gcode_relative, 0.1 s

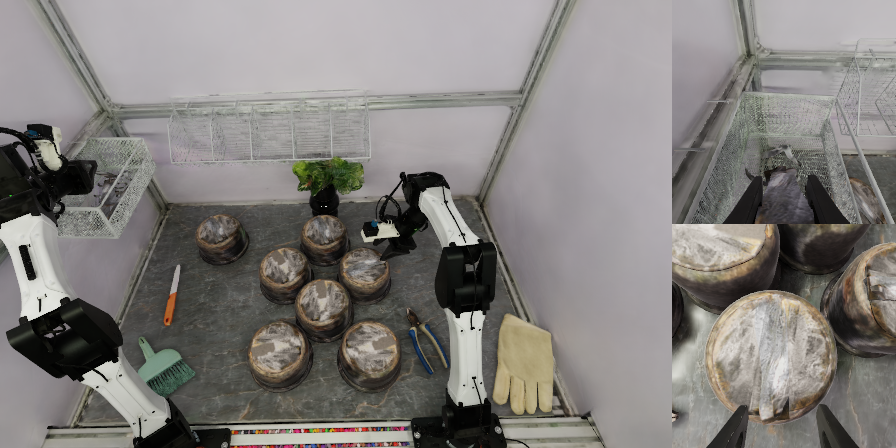R 422 -179 133, -6 56 -83, 97 24 8, 50. L 506 513 401, 95 -2 -32, -1 -100 1, 32. Camera -135 -46 893, 66 -1 -76, -5 -100 -2

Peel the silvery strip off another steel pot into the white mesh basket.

T1 G91 G1 X0.0 Y0.0 Z0.0 A0.0 B0.0 C0.0 S50.1
T2 G91 G1 X-0.3 Y0.3 Z-0.1 A0.0 B0.0 C0.0 S45.7
